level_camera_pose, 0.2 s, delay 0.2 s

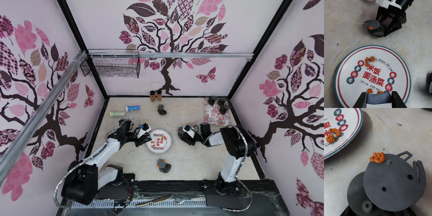R 174 890 453, -74 57 37, 46 1 89, 55. L -78 769 384, 81 53 25, 33 -6 -94, 29. Camera 903, 1 78 63, 100 -1 0
R544722363426557537546501589055 L481692346581553525533494406029

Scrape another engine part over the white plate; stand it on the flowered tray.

R544707362427558536546503589044 L481692346581554525533494406000
